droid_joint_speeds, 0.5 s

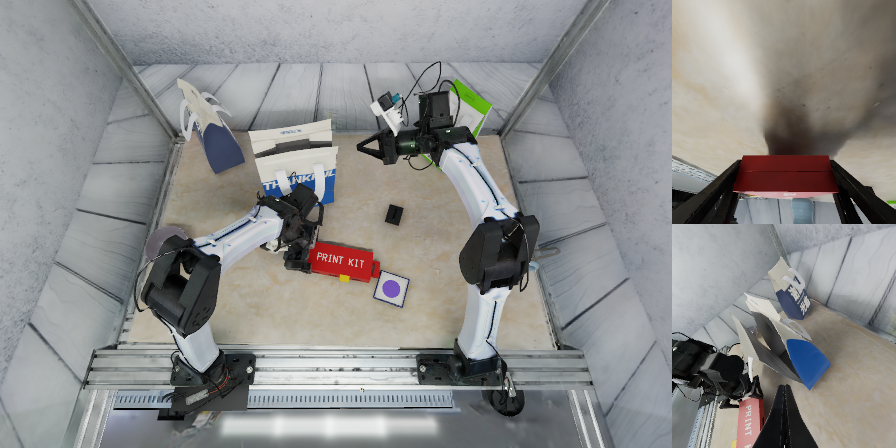R joints 12 125 117 -39 -61 -12, 494 -64 248, 17 92 -35, 81 -33 -48, 0. L joints -32 111 76 -52 18 -114, 283 71 43, -10 -28 -95, 99 -16 -6, 82. Camera 0 0 850, 43 0 -90, 0 -100 0

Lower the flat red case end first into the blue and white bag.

[0.00, 0.00, 0.00, 0.00, 0.00, 0.00, 1.00, 0.00, 0.00, 0.00, 0.00, -0.02, 0.00, 0.55]
